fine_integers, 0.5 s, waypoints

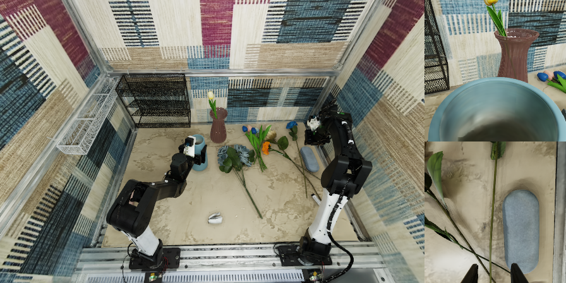R 467 -432 141, 26 -2 -96, -9 -100 0, 30. L 447 134 175, 93 -34 -9, -35 -94 0, 77. Camera -85 59 870, 62 0 -78, -2 -100 -2
46712,-43193,14124,30993,-1333,4143,2995,44663,13450,17493,21251,-3811,19432,7731

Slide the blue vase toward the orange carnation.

46691,-43186,14115,30995,-1334,4135,2952,44110,13103,17443,21053,-3935,19420,3667
